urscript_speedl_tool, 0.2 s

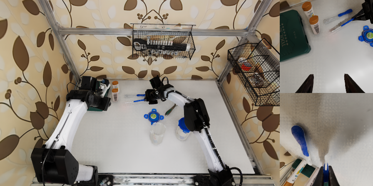R 41 850 646, -50 82 30, 17 43 -89, 8. L -188 656 479, 20 84 50, 93 0 -38, 54. Camera 885, 0 77 64, 100 0 0

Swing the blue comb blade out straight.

speedl(in_tool([0.002, -0.003, -0.001, 0.00, 0.01, -0.02]), a=5) # right
rq_move(255) # right
speedl(in_tool([0.003, -0.004, 0.001, 0.00, 0.00, 0.00]), a=5) # left
rq_move(109) # left
